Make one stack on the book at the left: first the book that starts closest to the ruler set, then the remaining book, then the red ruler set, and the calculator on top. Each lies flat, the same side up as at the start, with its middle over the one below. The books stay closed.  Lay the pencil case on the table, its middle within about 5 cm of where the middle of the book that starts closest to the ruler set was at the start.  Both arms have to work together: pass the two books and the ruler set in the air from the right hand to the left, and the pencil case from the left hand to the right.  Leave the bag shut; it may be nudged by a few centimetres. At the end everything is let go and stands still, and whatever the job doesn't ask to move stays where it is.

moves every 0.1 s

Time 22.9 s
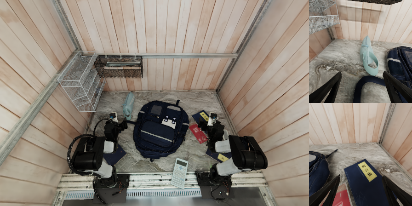C551 R590696376508526596600501491094 L428696375498527596600494504094

R499503498496501503500
R497507495493501507500
R495510491487503513500
R493511489483505518500
R492513486478507522500
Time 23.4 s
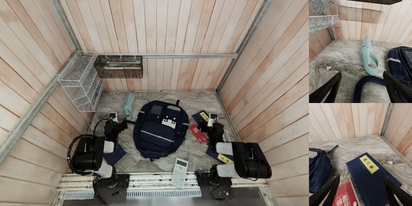C551 R589700373507539592599510489094 L428696375498527596600494504094

R492516484474510524500
R492519478469512525500
R492521473466514525500
R492517468463518524500
R491514463462520524500
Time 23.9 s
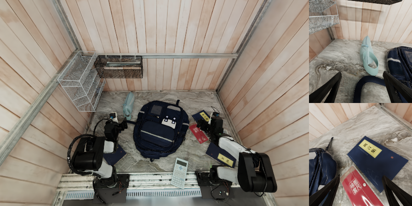C551 R586703368503569573590530468094 L428696375498527596600494504094

R492508460461523522500
R494504456460525520500
R494502456458527517500
R493501455457527515500
R494502460457529512500
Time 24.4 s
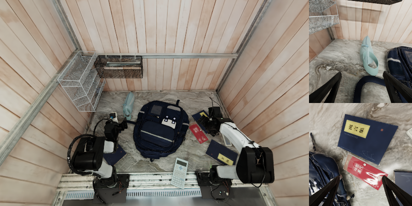C551 R583701360501591541571528436094 L428696375498527596600494504094

R495501465457530509500
R495509479463525506500
R496515489469521504500
R496519496478514502500
R497518502486508501500
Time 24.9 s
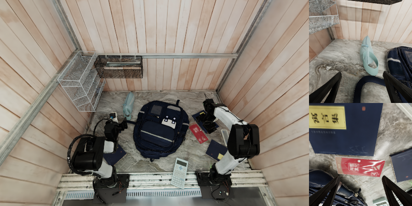C551 R582705359501600504548503412094 L428696375498527596600494504094

R497509500492504501500
R498502497495502501500
R498498495496502501500
R498497495497501501500
R498497495497501500500
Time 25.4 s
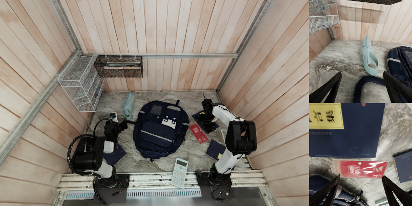C551 R582708360500600500545500411094 L428696375498527596600494504094

R498497495496501500500
R499498495497501500500
R499499495497501500500
R499502494497500500500
R499502496
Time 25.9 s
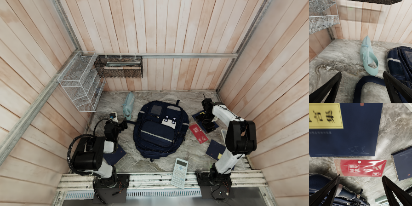C551 R581707359500600498544498410094 L428696375498527596600494504094

R500501498
hold
hold
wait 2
R500510508
R500520516
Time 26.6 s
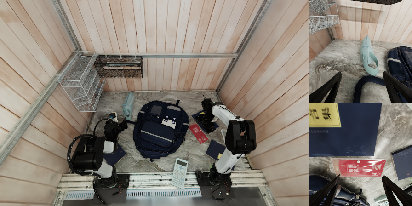C551 R581708359501600496544496410094 L428696375498527596600494504094

R500527520
R500526523502499500500
R500518520504499500500
R500512519505499500500
R500510516504499500500
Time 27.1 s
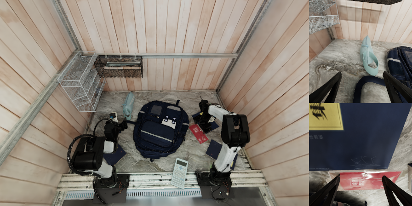C551 R581718364501600494544495410094 L428696375498527596600494504094

R500510514503499500500
R500507511
R500506508
R501506505
R501506504
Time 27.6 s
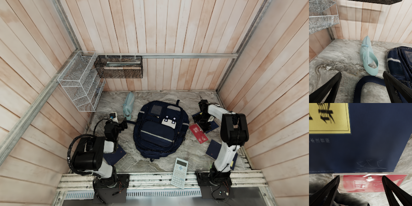C551 R581719366500600496544496410094 L428696375498527596600494504094

R501506503
R501506503
R501506502
R501505501
R501505500
R501505499
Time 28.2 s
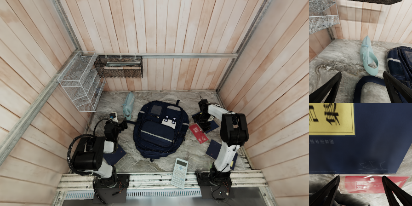C551 R581719367500600498545498411094 L428696375498527596600494504094

R501505498
R501505498
R501505498
R501505498
R501505498
R501505498
R501504498
R501501500
R501497503
R502498503
R503498500
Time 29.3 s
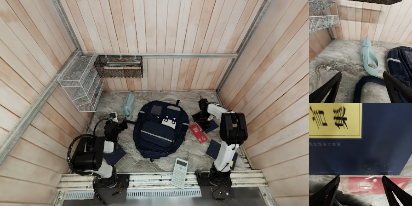C551 R581719369500600498545498411094 L428696375498527596600494504094

R508499501
R513500504
R520500509498502500500
R526500512499503500500
R530498515500504499500
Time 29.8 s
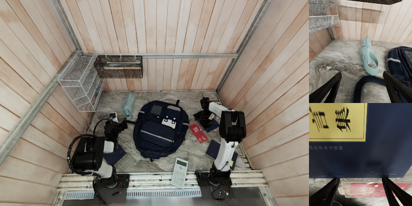C551 R585720374498600497544498410094 L428696375498527596600494504094

R532497514500504498500
R532496512499505498500
R533496510498506497500
R535496509498508497500
R536496507498510497500
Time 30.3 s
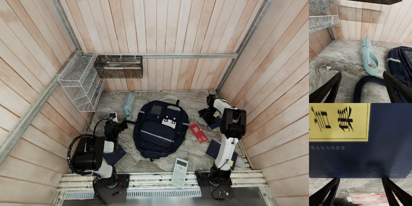C551 R595720381497600498537499407094 L428696375498527596600494504094

R536496505498513497500
R536496503498515497500
R533496501498518497500
R531496499498519498500
R529496499498517498500
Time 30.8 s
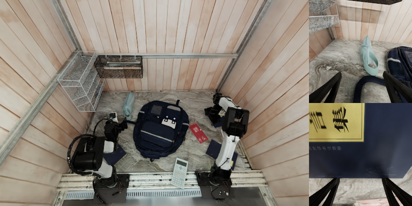C551 R605720384497600498523499403094 L428696375498527596600494504094

R530496499498513497500
R529496499498509497500
R528496499498506497500
R521496497497504497500
R515497495497503498500
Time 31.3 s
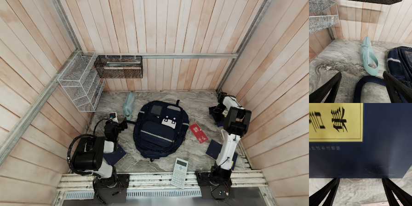C551 R613720387497600499513499401094 L428696375498527596600494504094

R509496493497502498500
R507497492498502498500
R507497493498502498500
R507497493498502498500
R507497493498502498500
R507497494498502498500
R505497495
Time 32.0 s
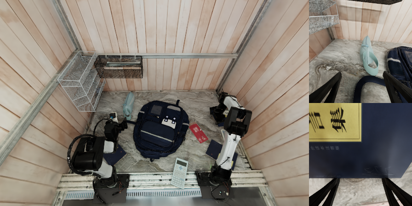C551 R615720386498600498512499401094 L428696375498527596600494504094

R503497496
R501497497
R500497497
R500497497
R500497498
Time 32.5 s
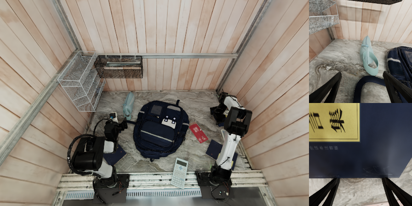C551 R616720386499600497512498401094 L428696375498527596600494504094

R500498498
R499498499
R499498500
R499498500
R498498500
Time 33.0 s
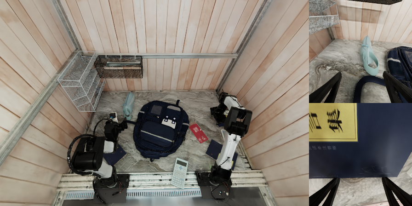C551 R616720385500600496512496401094 L428696375498527596600494504094

R498498501
R498498502
R498498502
R498499502
R491489501
R484480500
R485465499502491494500
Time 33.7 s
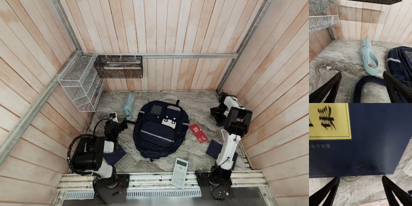C551 R615718383499600494510494401094 L428696375498527596600494504094

R489451502503482488500
R496440502504471480500
R504437500503464476500
R513440499503459472500
R518446497501457471500
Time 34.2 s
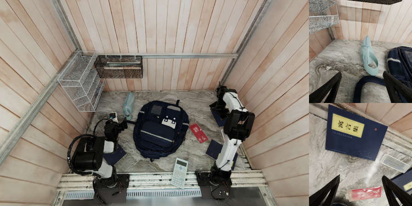C551 R615697381524597500541490409094 L428696375498527596600494504094

R521455495500456469500
R524461500500455469500
R526465504501455468500
R527465509503454468500
R529468512505454467500
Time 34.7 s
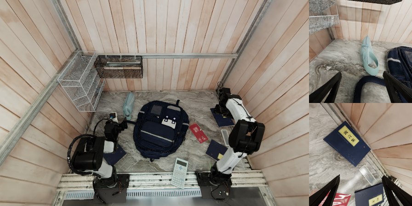C551 R622686373549586515575467443094 L428696375498527596600494504094

R530469515506454467500
R533472518507455466500
R532472521508454466500
R530475523509453466500
R527475525510451466500
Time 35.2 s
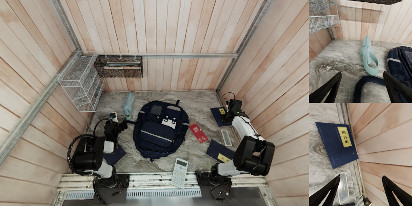C551 R634686367558571540580442485094 L428696375498527596600494504094

R524478527511450466500
R521479528512448465500
R518482529513447464500
R515484528514446463500
R511491528514445461500
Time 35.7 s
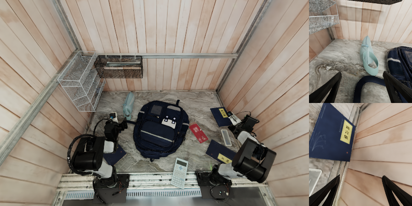C551 R646693365547556568561424521094 L428696375498527596600494504094

R507503526513444461500
R501510524512446462500
R497510522513448462500
R492504522514459468500
R490500520514469474500
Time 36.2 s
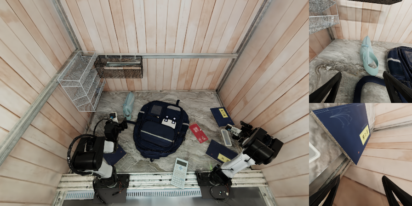C551 R650708366522547586529413540094 L428696375498527596600494504094

R490487519513479480500
R492481516512485484500
R494480513510489488500
R494483511509491490500
R494486510507492492500
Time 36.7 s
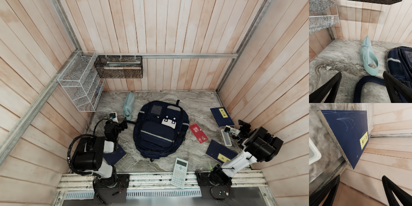C551 R648708369516539591513408537094 L428696375498527596600494504094

R495488509507493493500
R496490508506494494500
R498492506505496495500
R499493504503498496500
R500494503502499498500
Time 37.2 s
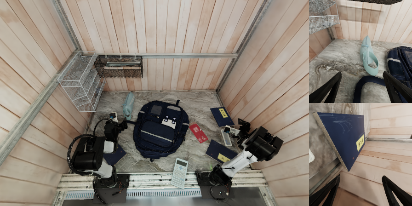C551 R647706371513533593507406533094 L428696375498527596600494504094

R500497502
hold
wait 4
R503507501499500502500
R504515503498500503500
R504520505497500504500
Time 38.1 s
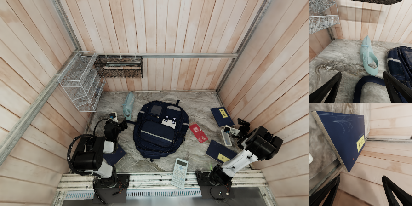C551 R647707372511534593507406533093 L428696375498527596600494504094

R504521505497500504500
R503513506498499502500
R500513506498499503500
R498513510498498502500
R499509515499497501500
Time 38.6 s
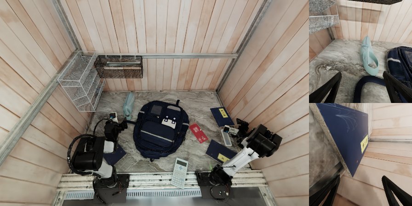C551 R648711375509535593508406534093 L428696375498527596600494504094

R499508518499497501500
R499508518499497501500
R499508516499497501500
R499509515499498501500
R500509509
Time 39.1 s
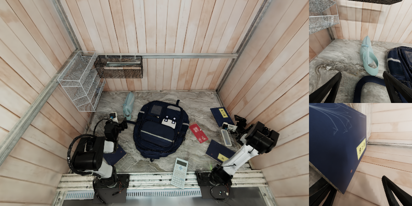C551 R648711383505533594504405532093 L428696375498527596600494504094

R500509503498500502500
R501510499497501503500
R501510498497501503500
R501510498497501503500
R501510498497501503500
R500509498497501503500
R500509497497501503500
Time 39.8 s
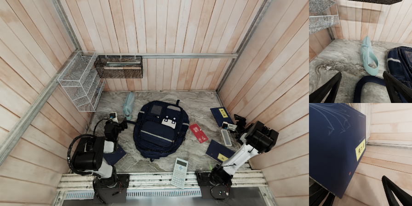C551 R648711384504532595503405532093 L428696375498527596600494504094

R500509497497501503500
R499509497497501503500
R499509497497501503500
R499509497497501502500
R499509497497501502500
R498505497498501502460
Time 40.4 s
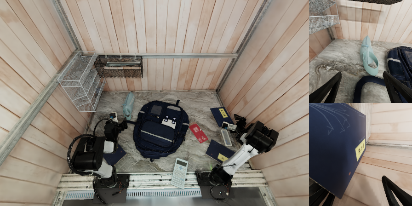C551 R648712383504534594504406533084 L428696375498527596600494504094

R498501497498501501460
R499491499501500499460
R501478502504499496460
R502472503506499495460
R503465506508499493474
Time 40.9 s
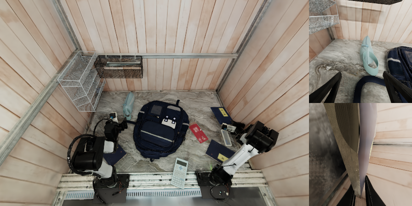C551 R648715382504538593509408537016 L428696375498527596600494504094

R501467506506499494483
R499478503503499496487
R496487501500499498490
R495491499498499499491
R495492499498499499491
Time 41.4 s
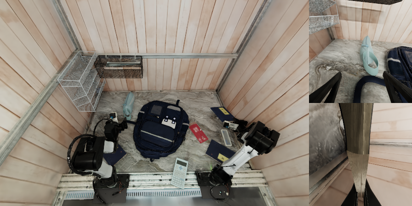C551 R649708384505533594506406533009 L428696375498527596600494504094

R496492499499500499491
R496493499
R496493499
R496493499
R496493499
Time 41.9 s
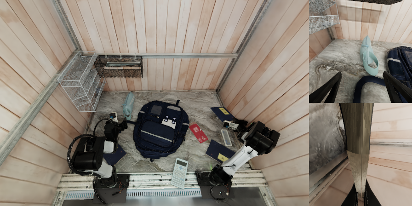C551 R648708384505534594507406534009 L428696375498527596600494504094

R496494499
R497494499
R498495500
R498496501
R499496501
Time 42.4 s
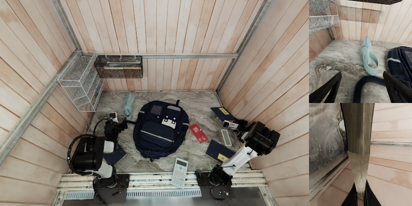C551 R648707383506535594507406534009 L428696375498527596600494504094

R499497501
R499497501
R499497501
R499497501
R499497501
R499497501
R499497501
R499498501
R499498501
R499498501
R497486501 L506497499499501495500
R494475501 L511493497498503491500
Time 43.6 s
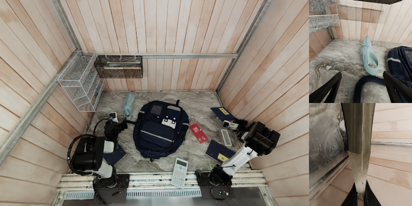C551 R648706383505535594506406534009 L428696374498528596600492504094

R485462502502496500492 L520486495496505483500
R478454503504493500492 L530480494495507477500
R462447506508488500492 L539478493493510471500
R448443507512484500492 L543482492489511467500
R433448509514481501492 L544486491486512464500
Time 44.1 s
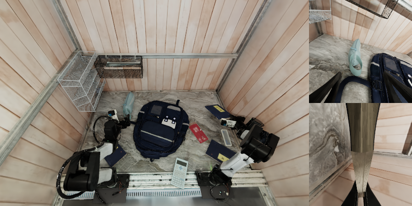C551 R632694383491533594504406534009 L439686373514528595594465497094

R427454510516480502492 L545486491485512463500
R426459510516482502492 L546485492486512463500
R428459511517483502492 L546483493486512463500
R429456512518486501492 L546480495487512463500
R431454513519488501492 L545476497488512463500
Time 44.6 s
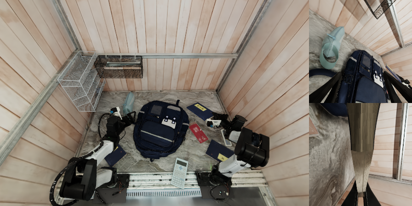C551 R596689384462525589501404527009 L455679372538529588569428493094

R431456514519490501492 L546473499489512462500
R435458515519493501492 L546473501489512462500
R437459517518497501492 L546473502490512462500
R438460518518499502492 L546469503492512462500
R438461519517501503492 L542466504494511465500
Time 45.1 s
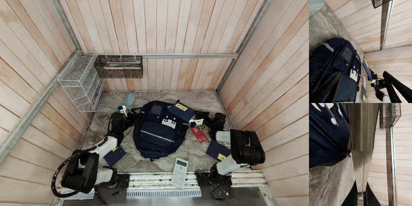C551 R561685384443517580497402519009 L471673372559520579532405500094

R439463520516503504492 L538465504496510467500
R440466523514505505492 L530467503498508473500
R440463527514506506492 L524471501499507478500
R443456531516508507492 L516476500501505485500
R444453531516509508492 L510480500502504490500
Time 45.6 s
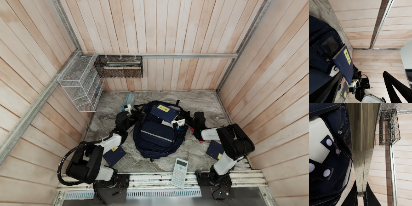C551 R529686384435517574492402516009 L480666374567507574506400505094

R458454529515510509492 L507485499503503494500
R471456527514510509492 L506488499503503496500
R491460525512510509492 L506490499503503497500
R502462524511510510492 L506491499503503498500
R507463521511509510492 L505493499502503499500
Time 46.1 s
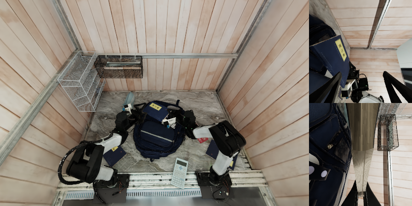C551 R517684386436515575491401512009 L481664374568504573502400503094

R506464520511508510492 L503494499
R506462519511508510492 L502497500
R506461519511507510492
R505462515511506509492
R503468510510504508492
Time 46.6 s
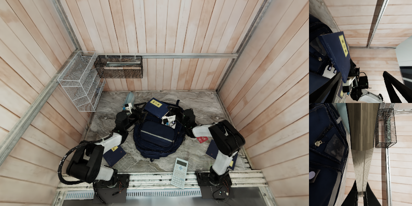C551 R517680390439510579496401510009 L481663374569502572501400502094

R503477505508503506492
R502484503506501504492
R501488502505500502492
R500492501504500501492
R499496500
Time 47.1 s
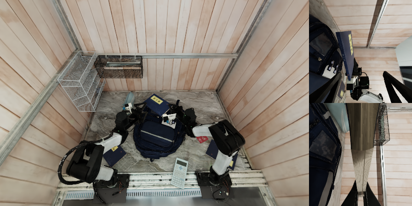C551 R518675391441503581500400504009 L481663374569502572501400502094

R498499499
R499501499
R499501499
R499501499
R499502499
R499502499
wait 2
L503511501
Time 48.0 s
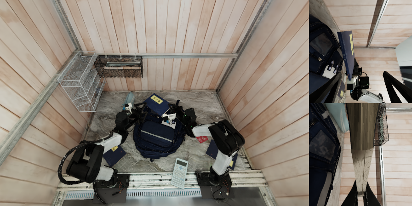C551 R518674392441502581500400503009 L482663374569503572502400502094

L506521502500499500500
L512528508
L515529512501497500500
L518520518503497499500
L520508523505496498500
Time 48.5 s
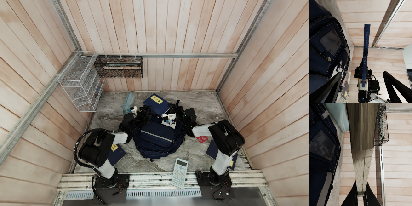C551 R518674392441502581500400502009 L489677378570508571504400508094

L518494525507496497500
L515488523507496497500
L506489515505496498500
L501492508503497499500
L497496503502497499500
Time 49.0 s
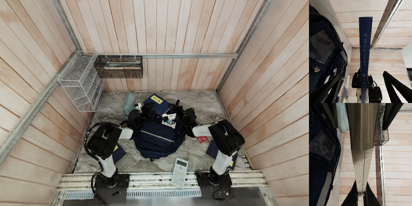C551 R518675392441502581500400502009 L495676384569504572502400503094

L497497502
L497497501
L498497501
L498498501
L499498500
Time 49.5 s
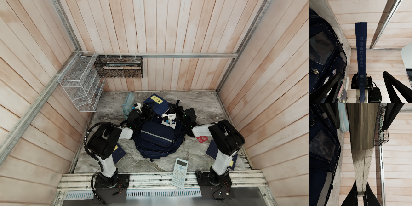C551 R518675392441502581500400502009 L494675385568503573502400502094

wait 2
L499502499
L500502499
L500503499
L500503499
L499503499
L500503499499500500460
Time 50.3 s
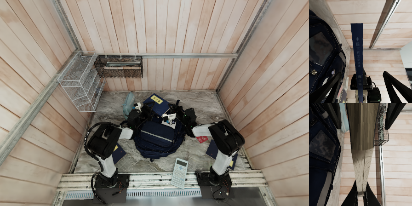C551 R518675392441502581500400502009 L494674385568502574501400501086

L500503500499500500460
L500502500499500500460
L500502500499500500460
L500501500499500500460
L500501500499500500472
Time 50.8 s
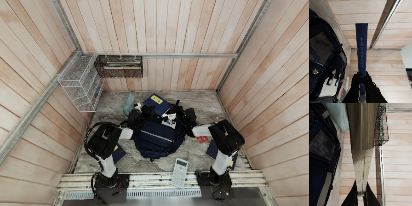C551 R518674392441502581500400502009 L494675385568502574501400502010

L500500500500500500489
L500500500501500501492
L500500500501500501492
L500500500501500501492
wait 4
R500501500499500499540
R500501500499500499540
R500501500499500500540
